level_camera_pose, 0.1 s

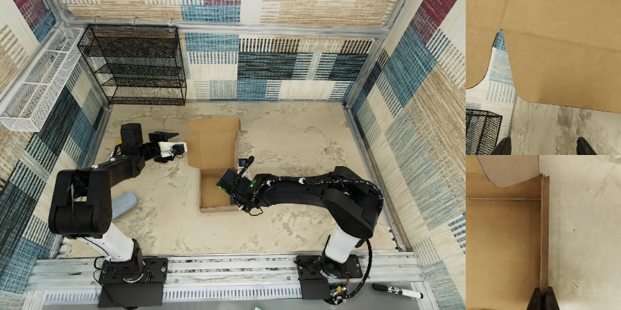R 54 830 414, -5 85 53, 100 2 6, 5. L -184 744 567, 62 42 66, 13 77 -62, 52. Camera 882, 2 82 57, 100 -3 0
R514707353495585553600502506005 L454686392562542566513577438052

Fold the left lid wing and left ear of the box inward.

R515709353499584554600499504003 L457678398573531561501589454052
